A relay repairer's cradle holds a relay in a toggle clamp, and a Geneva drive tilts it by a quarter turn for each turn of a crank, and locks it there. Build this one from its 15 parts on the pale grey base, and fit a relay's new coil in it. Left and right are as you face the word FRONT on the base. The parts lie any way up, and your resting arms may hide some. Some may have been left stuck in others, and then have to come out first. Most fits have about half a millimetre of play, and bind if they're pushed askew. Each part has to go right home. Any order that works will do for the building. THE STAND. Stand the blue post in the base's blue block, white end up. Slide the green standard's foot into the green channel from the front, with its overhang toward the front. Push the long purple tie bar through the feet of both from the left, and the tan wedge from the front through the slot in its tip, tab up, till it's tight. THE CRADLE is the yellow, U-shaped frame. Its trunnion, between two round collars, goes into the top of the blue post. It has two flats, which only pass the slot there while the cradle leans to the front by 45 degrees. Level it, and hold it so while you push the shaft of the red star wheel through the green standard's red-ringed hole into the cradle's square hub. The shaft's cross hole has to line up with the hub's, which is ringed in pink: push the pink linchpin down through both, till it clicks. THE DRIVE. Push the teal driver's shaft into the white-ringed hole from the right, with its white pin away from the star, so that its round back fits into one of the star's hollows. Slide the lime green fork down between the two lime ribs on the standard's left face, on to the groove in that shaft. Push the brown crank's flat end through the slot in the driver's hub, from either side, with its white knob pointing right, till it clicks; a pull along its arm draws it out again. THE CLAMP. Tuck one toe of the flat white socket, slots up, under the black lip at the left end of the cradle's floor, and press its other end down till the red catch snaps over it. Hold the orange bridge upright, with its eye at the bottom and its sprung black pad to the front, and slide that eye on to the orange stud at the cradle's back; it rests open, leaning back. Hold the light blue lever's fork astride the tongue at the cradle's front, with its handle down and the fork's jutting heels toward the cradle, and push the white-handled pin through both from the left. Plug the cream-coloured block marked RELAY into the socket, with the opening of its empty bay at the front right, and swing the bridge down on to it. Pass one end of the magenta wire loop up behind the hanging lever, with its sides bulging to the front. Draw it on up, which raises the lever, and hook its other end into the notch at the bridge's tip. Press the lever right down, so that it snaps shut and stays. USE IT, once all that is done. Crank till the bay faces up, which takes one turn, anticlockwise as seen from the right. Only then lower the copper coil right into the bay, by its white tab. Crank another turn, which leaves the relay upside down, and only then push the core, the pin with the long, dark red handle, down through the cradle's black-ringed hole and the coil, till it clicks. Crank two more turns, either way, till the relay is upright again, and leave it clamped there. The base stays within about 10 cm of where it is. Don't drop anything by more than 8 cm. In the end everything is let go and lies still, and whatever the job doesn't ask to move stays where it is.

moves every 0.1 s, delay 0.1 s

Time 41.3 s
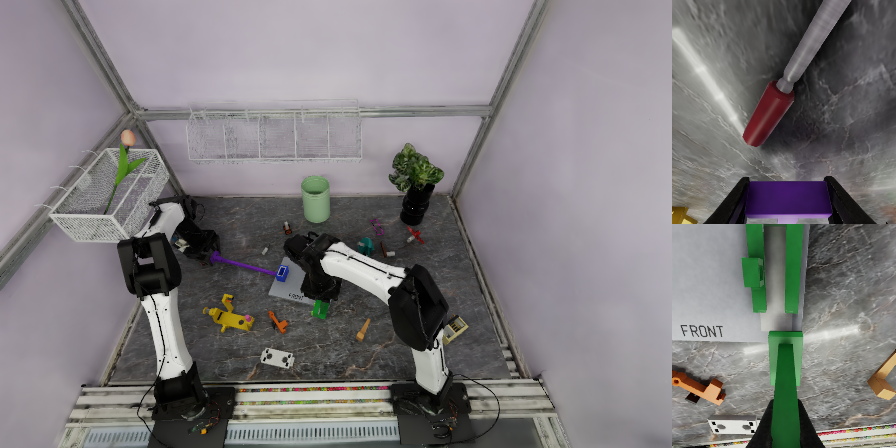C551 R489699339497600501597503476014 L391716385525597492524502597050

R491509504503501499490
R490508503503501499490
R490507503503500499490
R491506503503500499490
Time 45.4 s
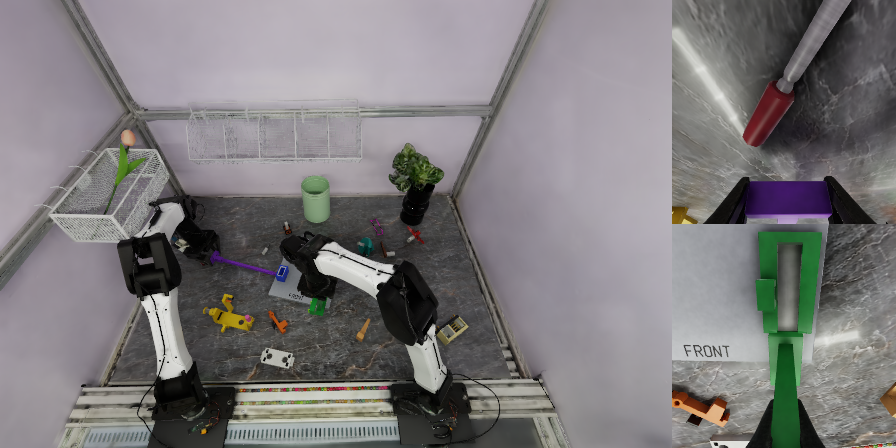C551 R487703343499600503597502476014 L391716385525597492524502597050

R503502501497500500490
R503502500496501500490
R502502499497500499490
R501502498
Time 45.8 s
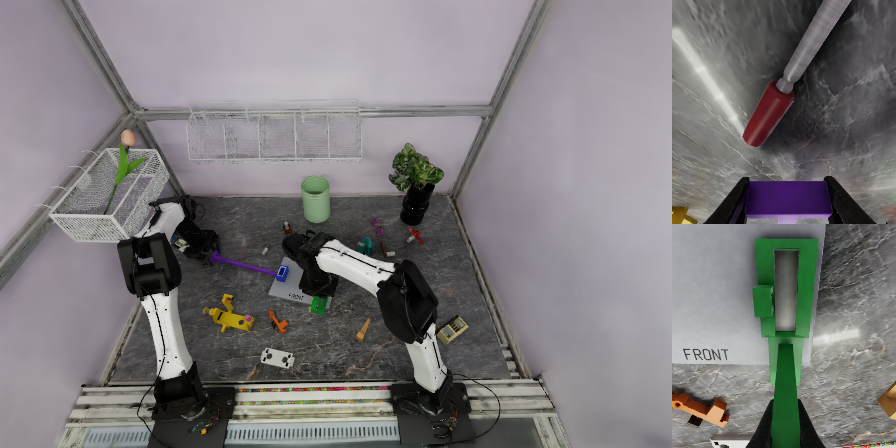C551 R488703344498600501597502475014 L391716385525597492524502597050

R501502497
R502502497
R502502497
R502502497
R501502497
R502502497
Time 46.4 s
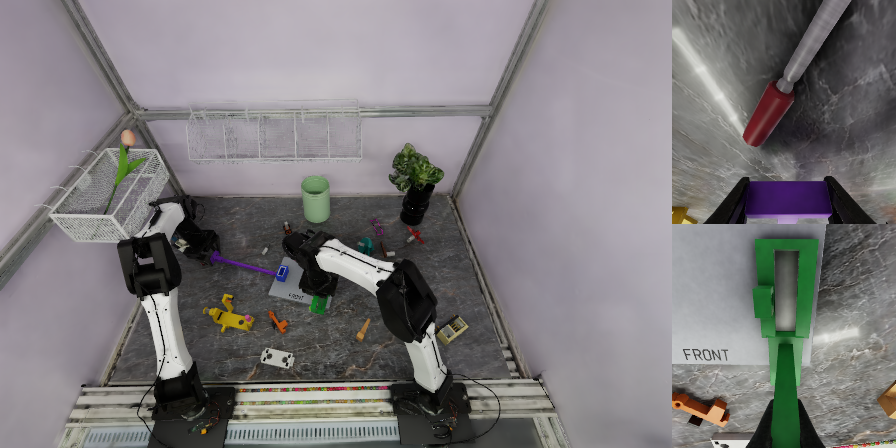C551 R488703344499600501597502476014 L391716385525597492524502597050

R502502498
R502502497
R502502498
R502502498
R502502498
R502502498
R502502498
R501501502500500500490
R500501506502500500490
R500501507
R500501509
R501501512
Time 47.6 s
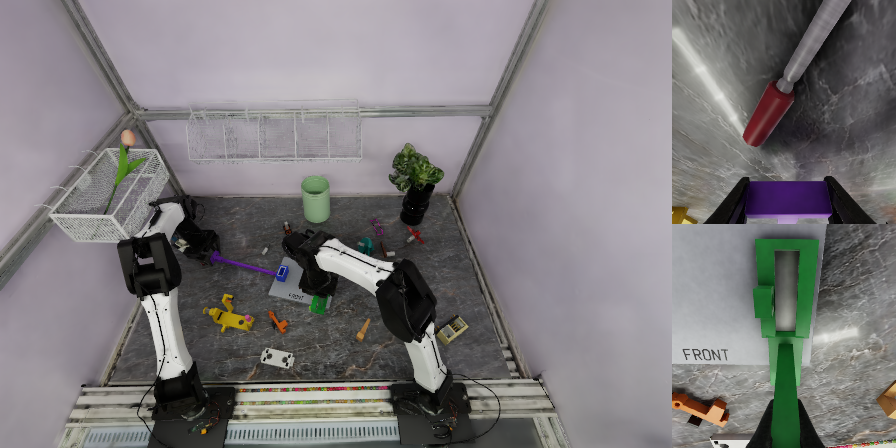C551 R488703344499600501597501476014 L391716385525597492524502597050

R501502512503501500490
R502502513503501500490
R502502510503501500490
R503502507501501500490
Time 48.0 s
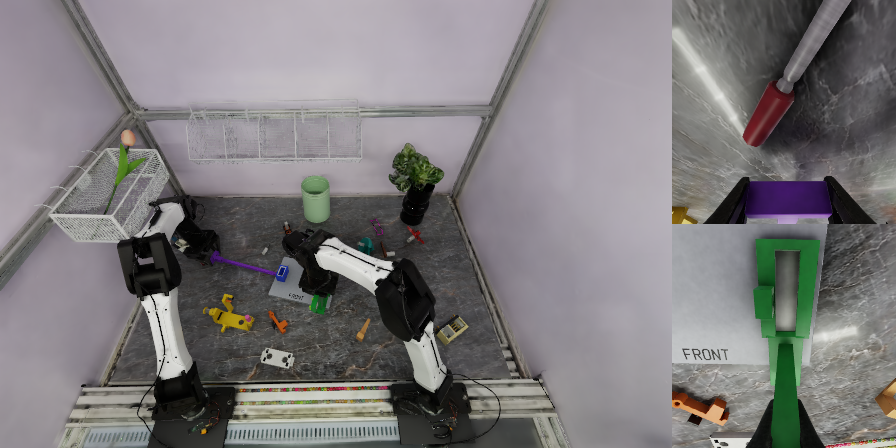C551 R488703344499600499597501476014 L391716385525597492524502597050

R503502505
R503502505
R503502505
R503503505
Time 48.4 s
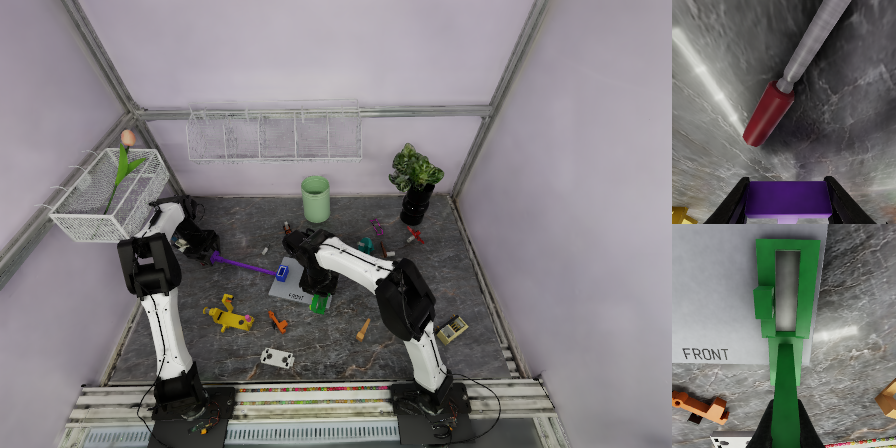C551 R488703344498600499597501476014 L391716385525597492524502597050

R503503505
R503503505
R503503505
R503502505
R503502505
R503502505
R503503505
R503503505
R503503505
R503503505
R501502507503502499490
R500502508505502500490
R500503509506503500490
R501503511507503499490
R501503508505503499490
R501503504503503499490
R501503505503502499490
R501503505503502499490
R501503505503502499490
R501503505503503499490
R501503505503502499490
R501503505503502499490
R501503505503502499490
R501503505503502499490
R501503505503502499490
R501503505503502499490
R501503505503503499490
R501503505503502499490
R501503505503502499490
R501503505503502499490
R500503507505502499490
R500503509506502499490
R501503510508502499490
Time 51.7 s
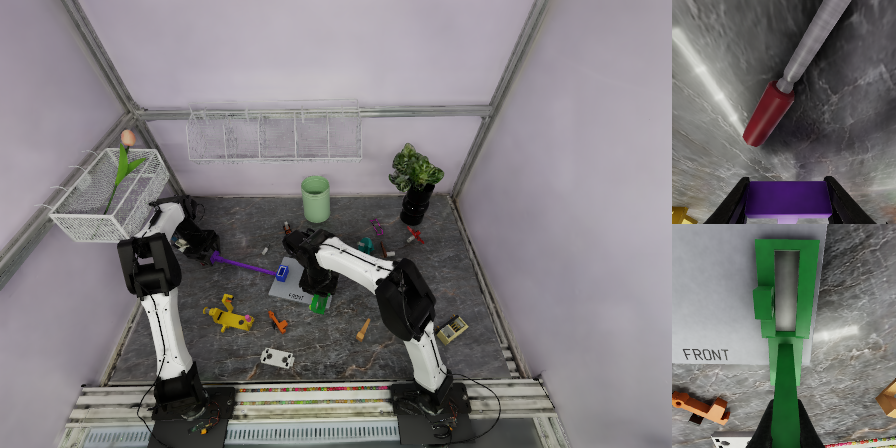C551 R488703344498600499597501476014 L391716385524597492524502597050

R502504511509503498490
R502504508507502498490
R501504505504502498490
R501504503502501499490
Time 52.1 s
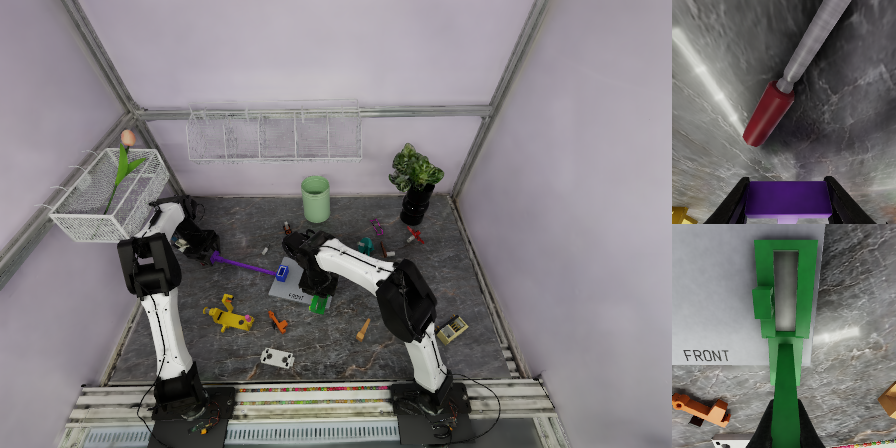C551 R488703344499600501597502475014 L391716385524597492524502597050

R502504504
R501504504
R501504504
R501504505
R500504505
R501504504
R501504505
R501504505
R501504505
R500504505
R500504505
R501504505
R501504505
R499502501501501500490
R498501499
R497501498
R497501496501500500490
R497502495
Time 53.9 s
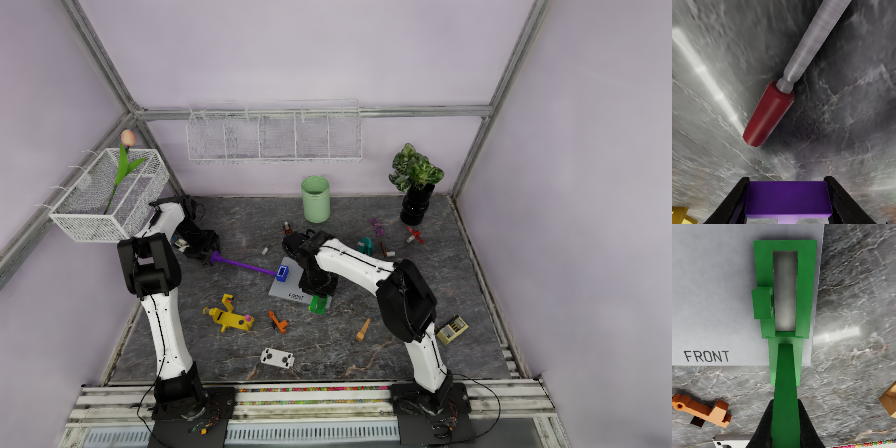C551 R488703344498600501596502474014 L391716385524597492524502597050

R500502498
R502502499500500500490
R503501500
R502501500499499499490
R502501500
R502501500
R502501500
R502501500
R502501500
R502501500
R502501500
R502501500
R502501500
R502501500
R502501500
R502501500
R502501500
R502501502
R501501504500498499490
R502501505
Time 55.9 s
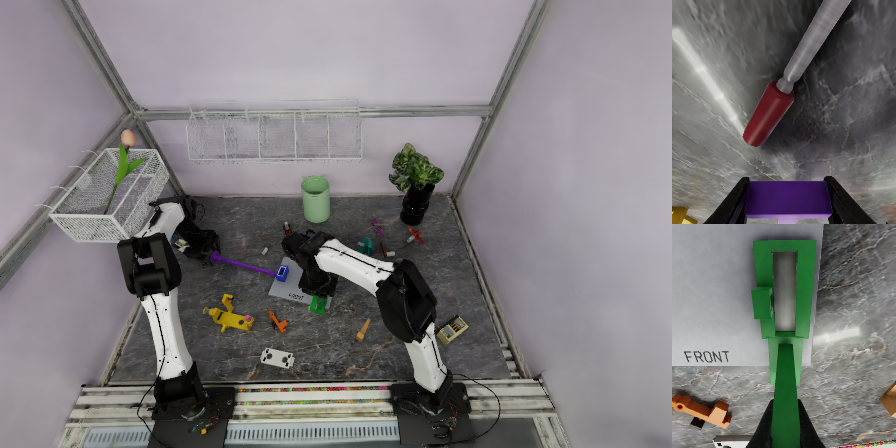C551 R488703344499600501596502474014 L391716385524597492524502597050

R502501507
R502501505
R501501503499498500490
R501501503
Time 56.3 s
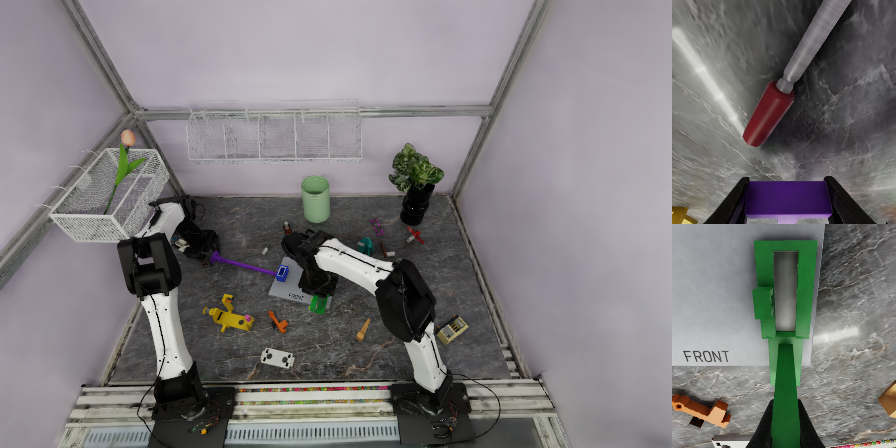C551 R488703344499600501597501475014 L391716385524597492524502597050

R501501503
R501501503
R501501503
R501501502
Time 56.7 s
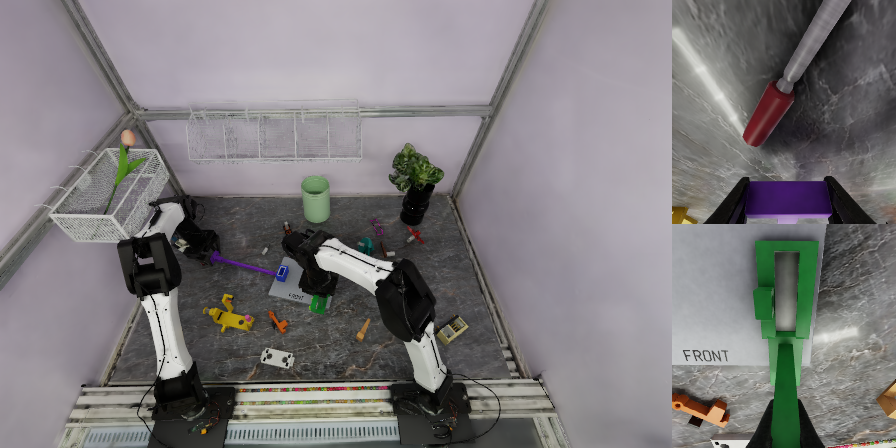C551 R488703344499600500597501476014 L391716385524597492524502597050

R501502502
R501502502
R501502502
R501502502
R501502502
R501502502
R501502502
R501501502
R499502500501501500490
R497502498502501501490
R496503497
R496503495502502501490
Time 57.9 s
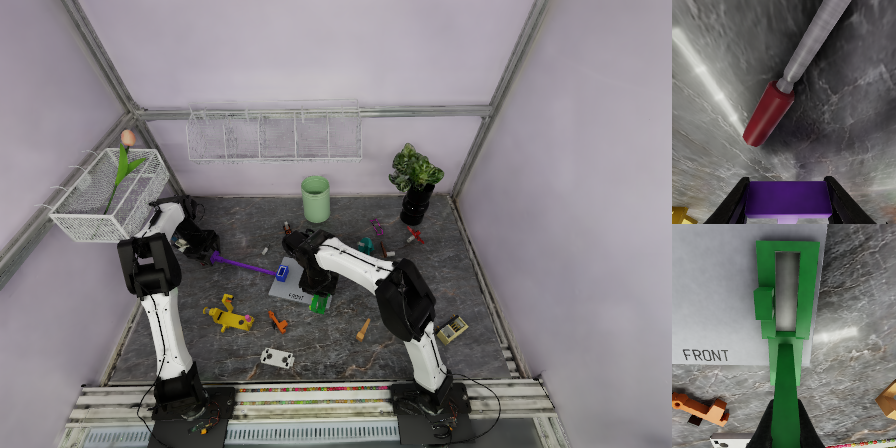C551 R488703344499600500597501476014 L391716385524597492524502597050

R498503497
R500503499
R501503500501501499490
R501503500
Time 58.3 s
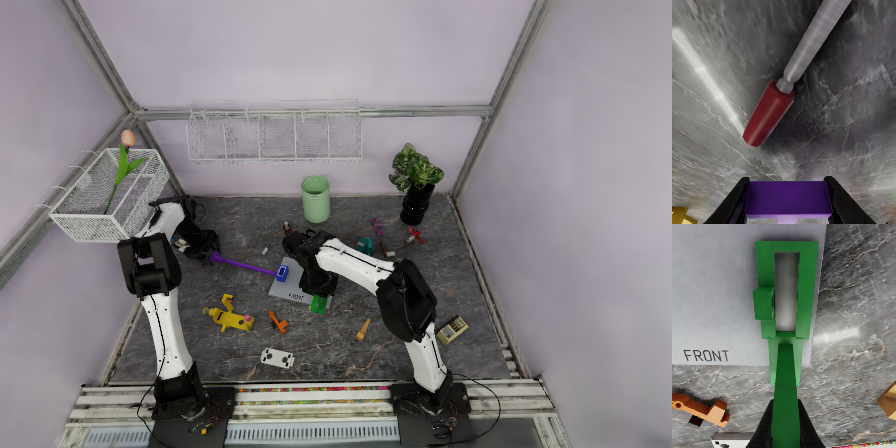C551 R488703344498600501597502476014 L391716385524597492524502597050

R500503500
R500503500
R501503500
R500503500
R500503500
R500503500
R501503500
R501503500
R500503500
R501503500
R501503500
R500503500
R500503500
R500502503
R499502506502500500490
R499502506
R499502508
R499503509503501500490
R500503507502501500490
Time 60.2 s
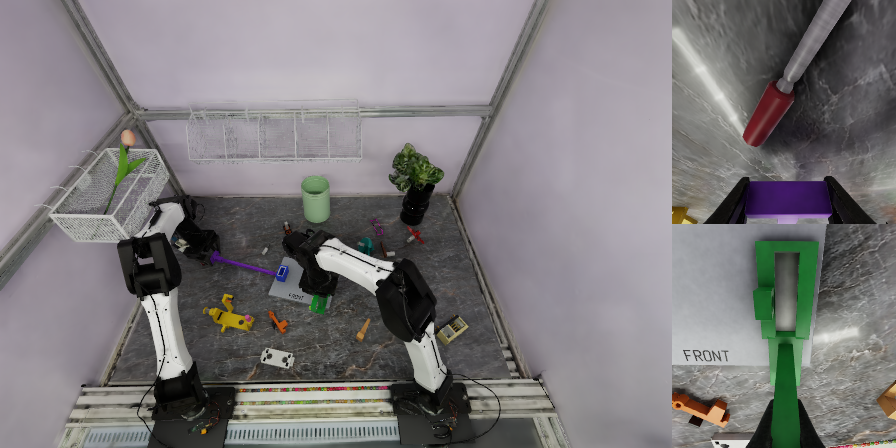C551 R488703344499600500597501476014 L391716385524597492524502597050

R501503504501501500490
R501503504
R500503504
R501503504
R501503504
R501503504
R501503504
R500503504
R501503504
R501503504
R501503504
R501503504
R501503504
R501503504
R499502501
R498502498
R498502498501501501490
R498502496
R497502494
R499502496
R501502498
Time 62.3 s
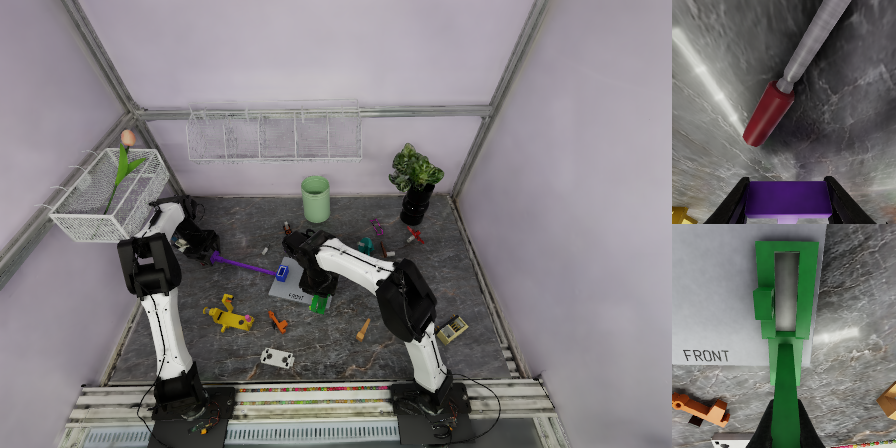C551 R488703344498600501597502476014 L391716385524597492524502597050

R502502499500501500490
R503502500499500499490
R502502500
R502502500
R502502500
R502502500
R502502500
R502502500
R502502500
R502502500
R502502500
R502502500
R502502500
R502502500
R502502500
R501502503500501500490
R500501506502500500490
R500501506
R501502508
R501503509
R502502506501501500490
R502502503500501499490
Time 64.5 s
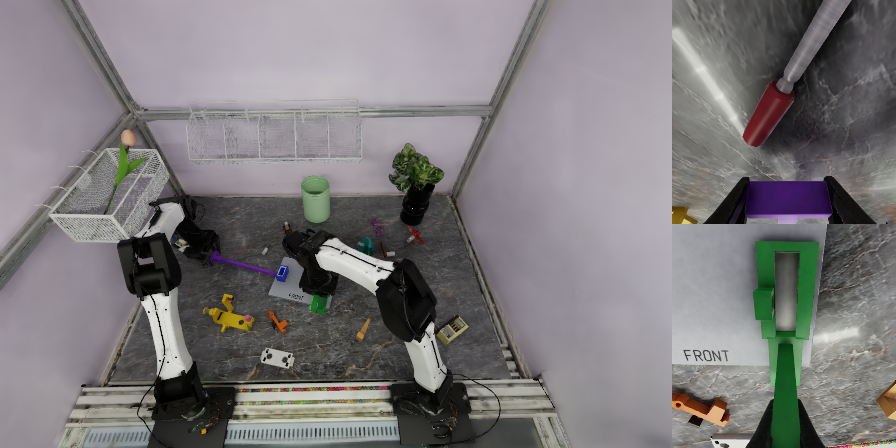C551 R488703344498600500597502476014 L391716385524597492524502597050

R502502503
R502502503
R502502503
R502502503
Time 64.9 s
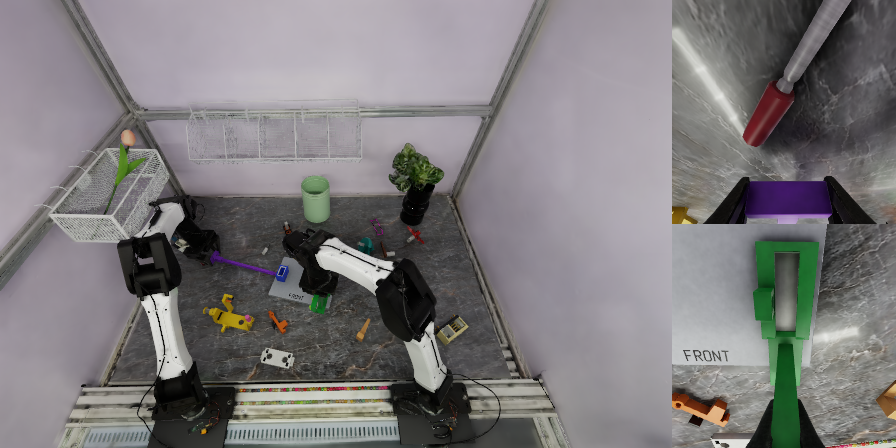C551 R488703344498600500597501476014 L391716385524597492524502597050

R502502503
R502502503
R502502503
R502502503
R502502503
R502502503
R502502503
R502502503
R502502503
R499502501501501500490
R497502499
R496502499
R496502497
R495503496
R497503497
R499503500
R500503501
R500502500
R500502500
R500502500
R500502500
R500502500
R500502500
R500503500
R500502500
R500502500
R500502500
R500503500
R500502500
R500503500
R500503500
R499502503
R498501506502501500490
R498501507503501500490
R498502508503502500490
R498503510504502500490
R499502507503501500490
R499502505501501500490
R499502505
R499502505
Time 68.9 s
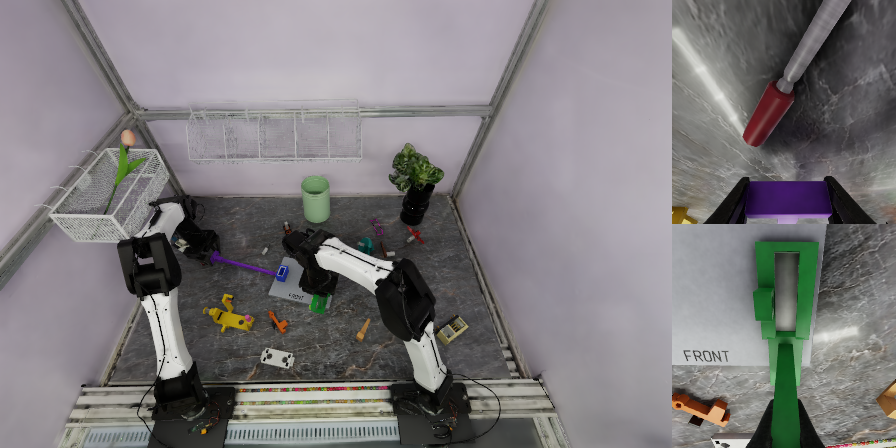C551 R488703344499600500597501476014 L391716385524597492524502597050

R499502504
R499502505
R499502505
R499502505
R499502505
R499502505
R499502505
R499502505
R499502505
R499502505
R499502505
R498502501
R497501498
R497501497502500501490
R497501495
R497501494503501501490
R498501496
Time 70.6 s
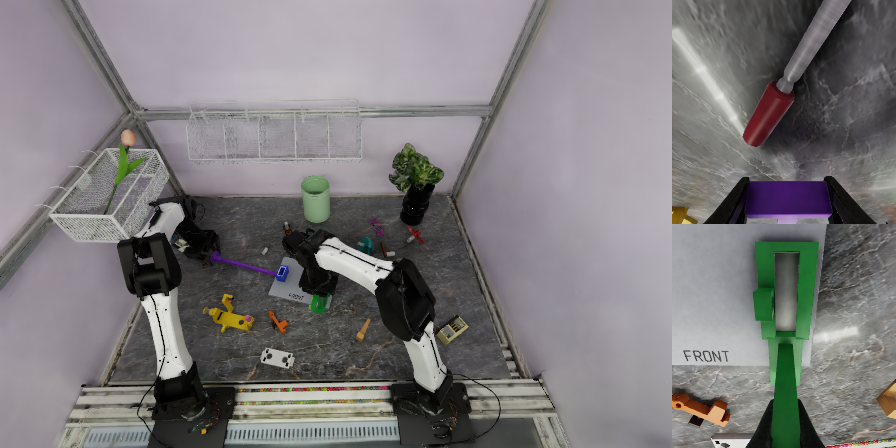C551 R488703344499600500597501476014 L391716385524597492524502597050

R501501499
R501501500501501499490
R501501499
hold
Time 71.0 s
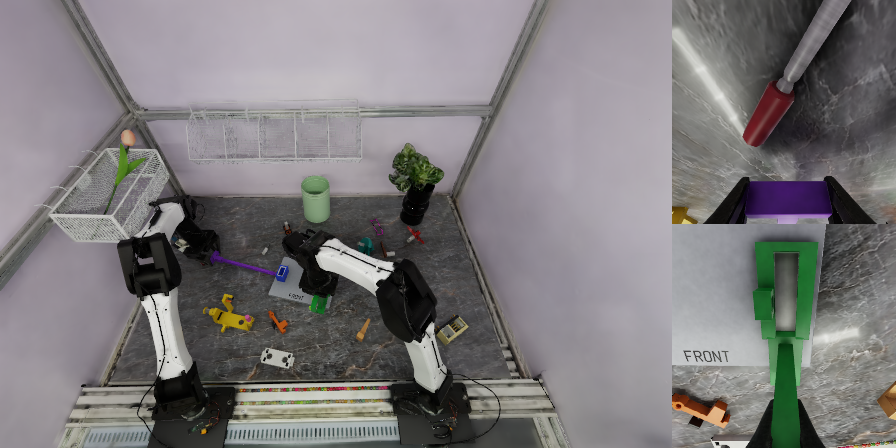C551 R488703344499600501597502475014 L391716385524597492524502597050

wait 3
R501501502
R502500505
R501501507
R501501509502500500490
R501501506501500500490
R502501501500500500490
R502501501
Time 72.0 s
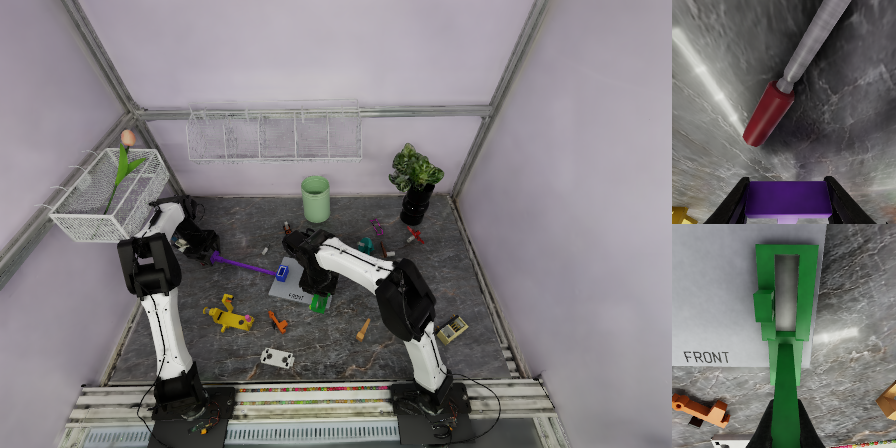C551 R488703345499600500597501476014 L391716385524597492524502597050

R502501501
R502501501
R502501501
R502501501
R502501501
R501501501
R502501501
R502501501
R502501501
R502501501
R502501501
R502501501
R502501503
R502500505
R502501507
R502501508
R502501509
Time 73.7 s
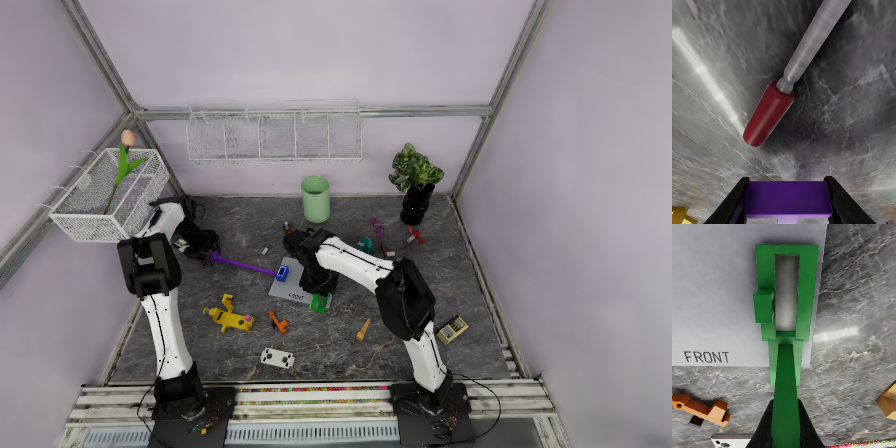C551 R488703345498600499597501476014 L391716385524597492524502597050

R502502510503501500490
R501502508503501500490
R501502508503501500490
R501502507503501500490
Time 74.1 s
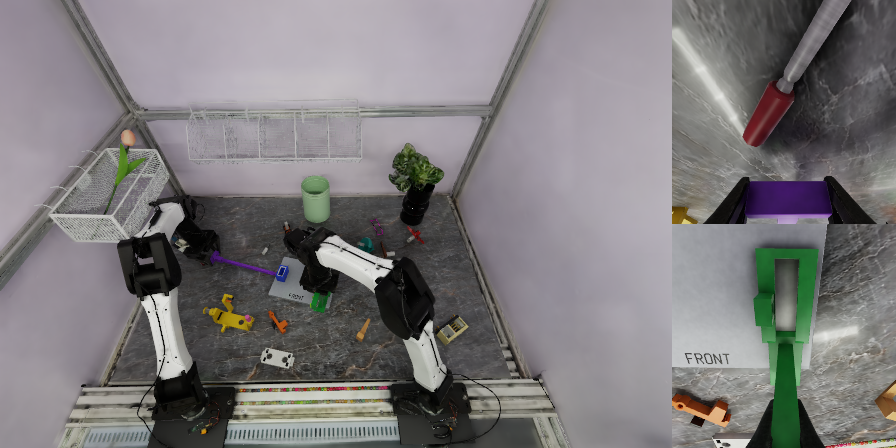C551 R488703346498600499597502476014 L391716385524597492524502597050

R501502507503501500490
R501502507503501500490
R501502507
R502502506
R502502506
R502502506
R502502505
R502502505
R502502505
R502502505
R502502505
R502502505
R502502505
R501501502501500499515
R501500499499500499515
R502490499499500499513
R499476495
R499468494
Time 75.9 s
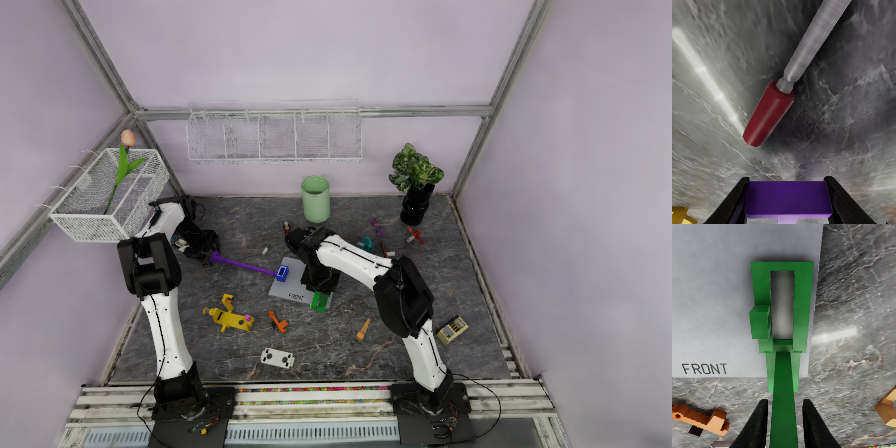C551 R489704347500600499597500474028 L391716385524597492524502597050

R498461494
R495458494500498504500
R495458493500498504500
R495458492499498503500
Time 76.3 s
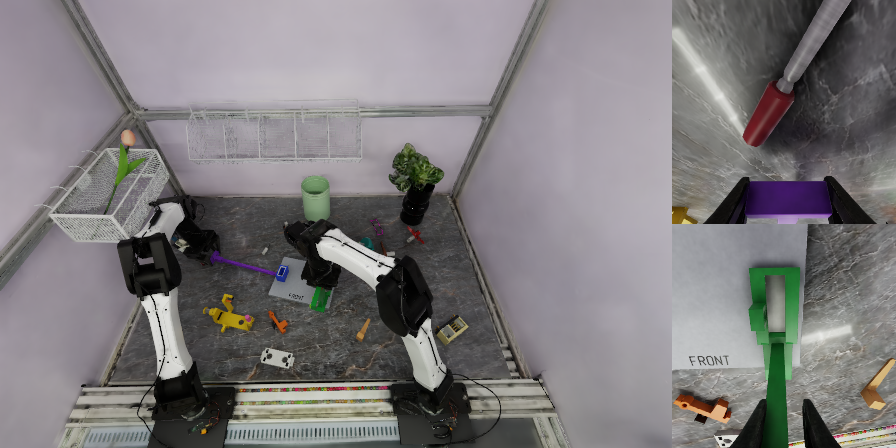C551 R490697348502600499596498474028 L391716385524597492524502597050

R495459492499498503500
R495461492499498503500
R496463491499498504500
R496471490499498504500
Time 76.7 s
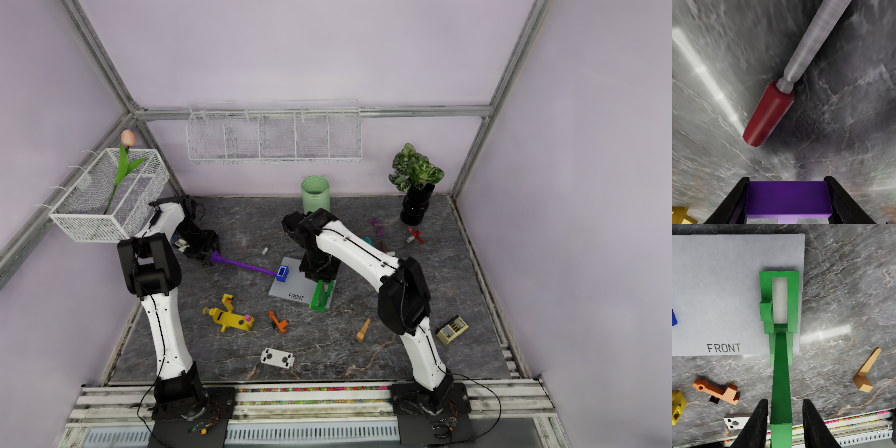C551 R490689349502600499596498474028 L391716385524597492524502597050

R496478490499498504500
R495484490499498504500
R493484491500498504500
R492484493501498505500
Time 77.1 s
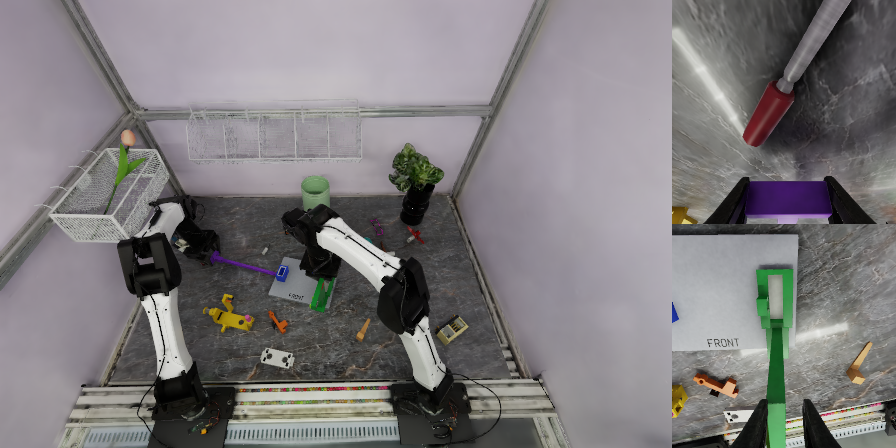C551 R490686348502600498596497474028 L391716385524597492524502597050

R492484493501498505500
R493486494501498505500
R494488494500499504500
R495489494500499504500
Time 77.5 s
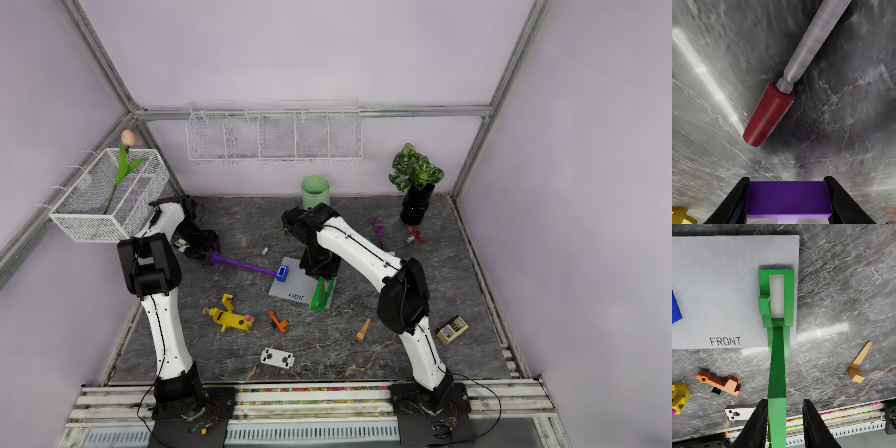C551 R490685348502600498596498474028 L391716385524597492524502597050

R496490495501499503500
R497493496
R499495498
R500498500
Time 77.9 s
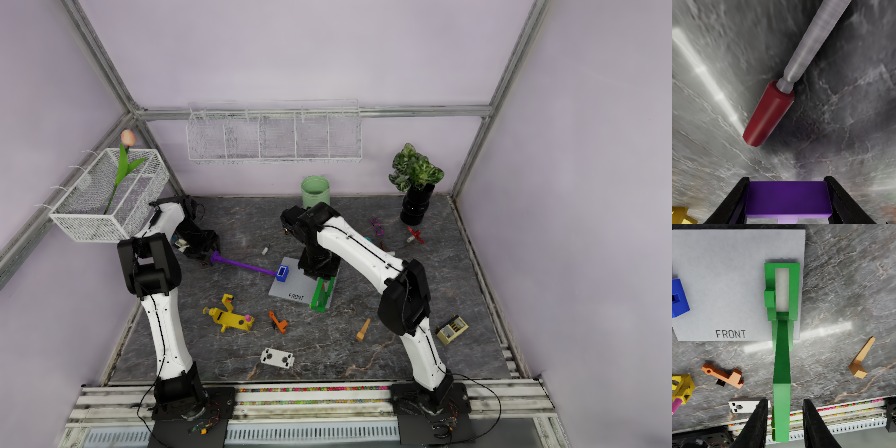C551 R489683347499600498597500475028 L391716385524597492524502597050

R500500501
hold
hold
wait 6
R501498496504497503472
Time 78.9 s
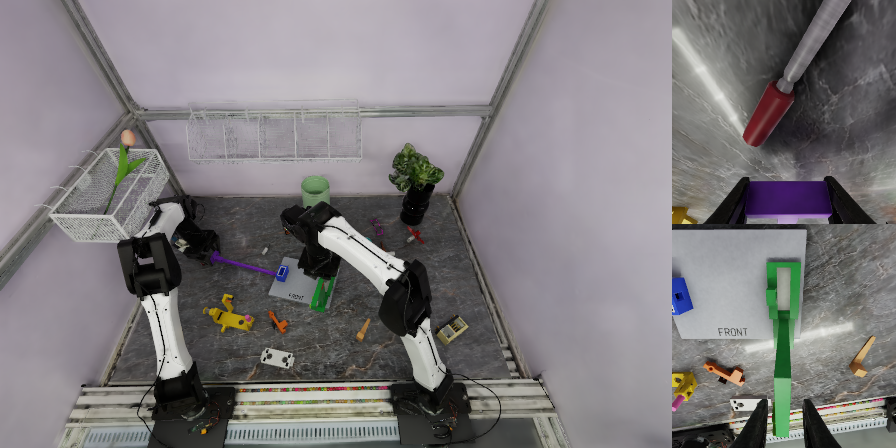C551 R489682347498600499597501475028 L391716385524597492524502597050

R503495492508493505472
R505487484514490507490
R502477482521487509500
R495476483525487507500
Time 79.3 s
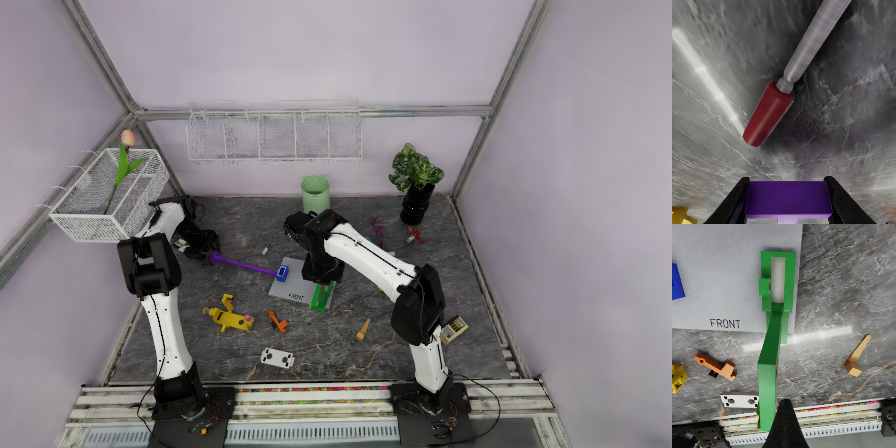C551 R492681341496600503598504480000 L391716385524597492524502597050

R489480485527489503500
R480491491527493498500
R476500493527497493500
R474509498527501490500
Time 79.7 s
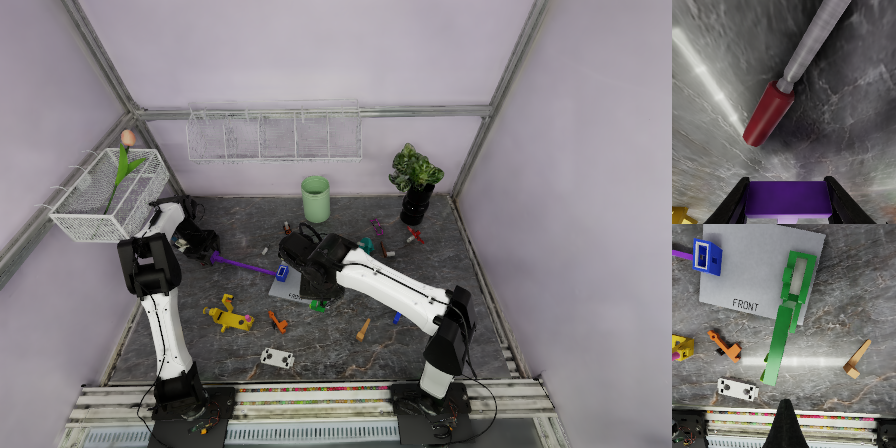C551 R489675332491596525599510498000 L391716385524597492524502597050

R474515500526503488500
R477523504525506484500
R479525506525507483500
R481522509526507484500
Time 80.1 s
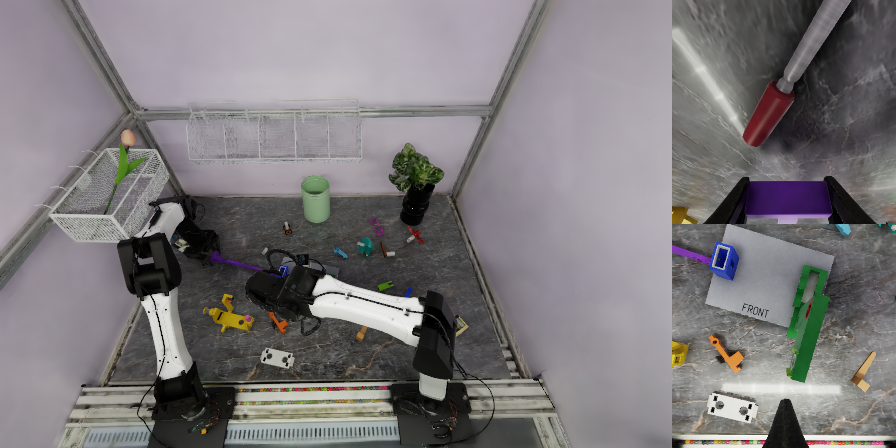C551 R480680327502589545600496502000 L391716385524597492524502597050

R485520510526507485500
R492523512526506485500
R496527512526505484500
R504532514526504483500
